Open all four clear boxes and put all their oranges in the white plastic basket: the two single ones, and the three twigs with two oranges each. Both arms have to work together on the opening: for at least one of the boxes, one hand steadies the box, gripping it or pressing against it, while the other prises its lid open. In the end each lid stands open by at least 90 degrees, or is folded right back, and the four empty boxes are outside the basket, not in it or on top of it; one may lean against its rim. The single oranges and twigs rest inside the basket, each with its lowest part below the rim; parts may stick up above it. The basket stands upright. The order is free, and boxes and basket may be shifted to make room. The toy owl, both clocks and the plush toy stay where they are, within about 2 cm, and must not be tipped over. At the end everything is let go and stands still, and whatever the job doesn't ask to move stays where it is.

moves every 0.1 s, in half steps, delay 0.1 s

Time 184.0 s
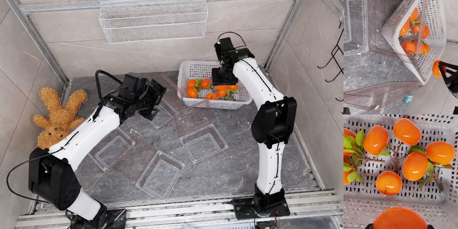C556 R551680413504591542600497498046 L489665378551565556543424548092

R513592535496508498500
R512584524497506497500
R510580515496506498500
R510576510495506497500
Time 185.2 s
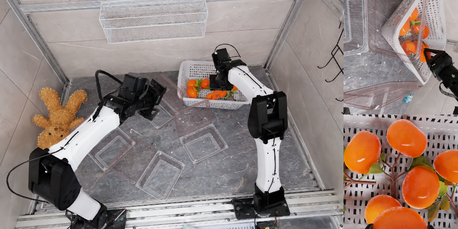C556 R552698420505590544600497495046 L489665378551565556543424548092

R511550491492504496500
R511546491492504496500
R512544490492504496500
R511538491492504496500
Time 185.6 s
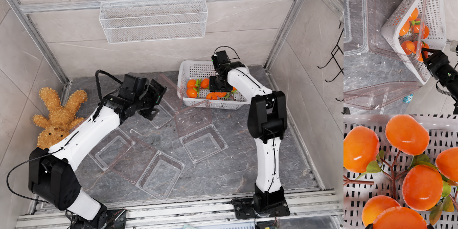C556 R552700420505590544600497495046 L489665378551565556543424548092

R511540488492504496500
R511540488489504496500
R511536488490502498500
R509524492493502498500
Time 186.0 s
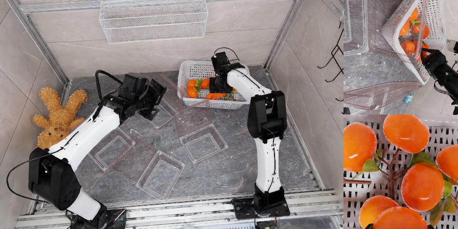C556 R552702420506590543600496494046 L489665378551565556543424548092

R505512493
hold
hold
hold
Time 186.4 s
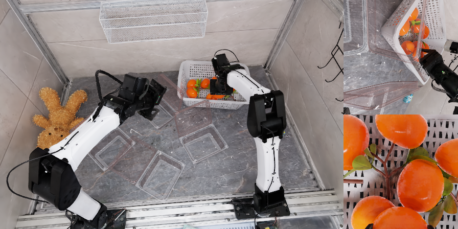C556 R554704419507591541600496493046 L489665378551565556543424548092

R499500498499500498514
R499500498499500498508
R499498498500500500519
R497496500500500500513
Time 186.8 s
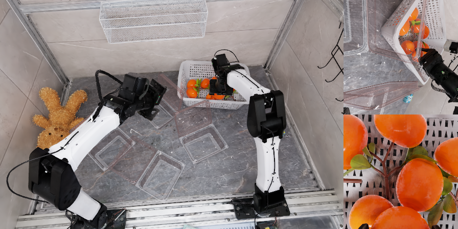C556 R554705419507591540600495493061 L489665378551565556543424548092

R498466501500500500508
R498436501
R501408494
R502398483
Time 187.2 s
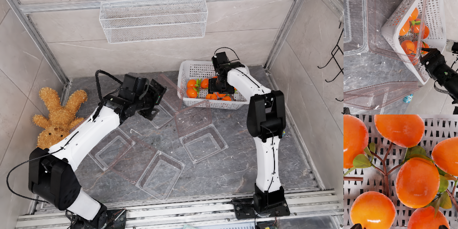C556 R554701419507591540600495493069 L489665378551565556543424548092

R504412471
R511412450500500500511
R514400435504500502511
R514400432508500504506
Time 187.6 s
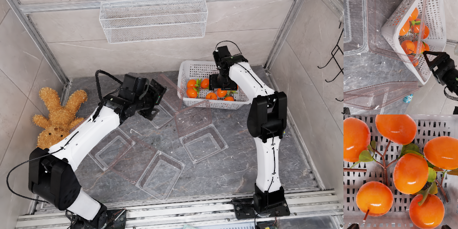C556 R555692414508593536600494493079 L489665378551565556543424548092

R514410429510500502508
R512434436508498504508
R509454441
R505460452506498501500
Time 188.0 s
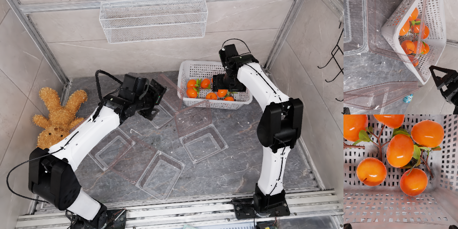C556 R558684405508592538600494493087 L489665378551565556543424548092

R501460463507498502505
R500460469508498504505
R500462472510498502500
R498462476510498502500
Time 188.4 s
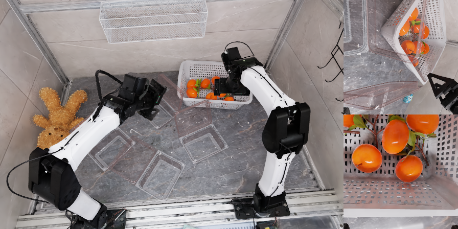C556 R559683399508593536600494493091 L489665378551565556543424548092

R498462478510498502500
R496462483511498504500
R496464480510498502500
R495464484511498504500
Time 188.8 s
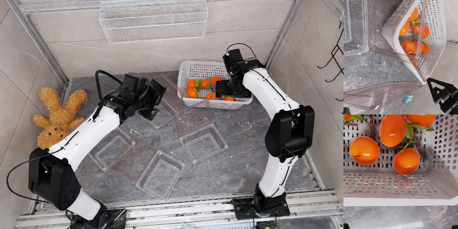C556 R560682395509593536600494493091 L489665378551565556543424548092

R492464491511498504500
R493466495511498504500
R490468498511498504500
R490468498511498504500
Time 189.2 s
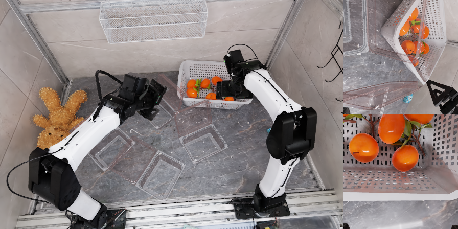C556 R560682395509593536600494492091 L489665378551565556543424548092

R490468498510498502500
R492470499510498502500
R496480501507498502500
R500492503
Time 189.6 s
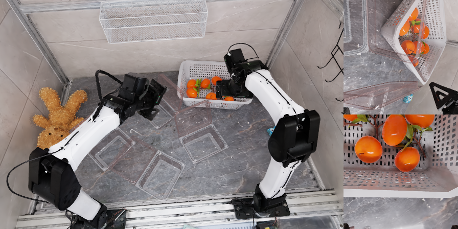C556 R559678394507592540600495493091 L489665378551565556543424548092

hold
R501504502
R500504500
R500504500
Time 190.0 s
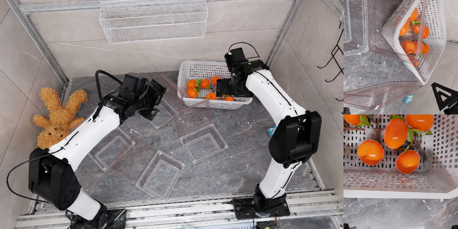C556 R559677394507591541600496493091 L489665378551565556543424548092

R500504500
R500504500
R500504500
R500504500
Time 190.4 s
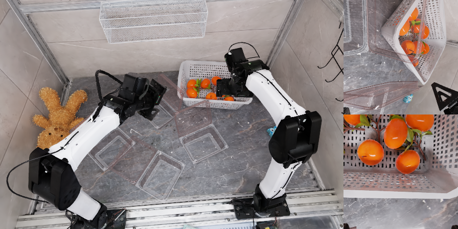C556 R559677394507591541600496493091 L489665378551565556543424548092

hold
hold
hold
hold
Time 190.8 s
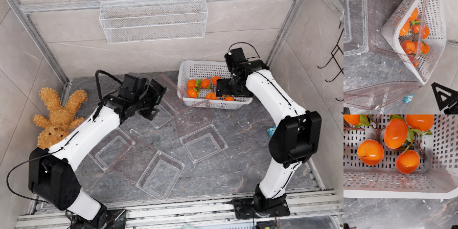C556 R559677394507591541600496493091 L489665378551565556543424548092

hold
hold
hold
hold
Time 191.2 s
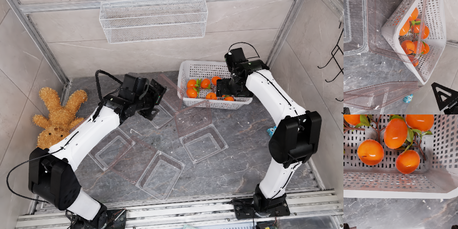C556 R559677394507591541600496493091 L489665378551565556543424548092

done
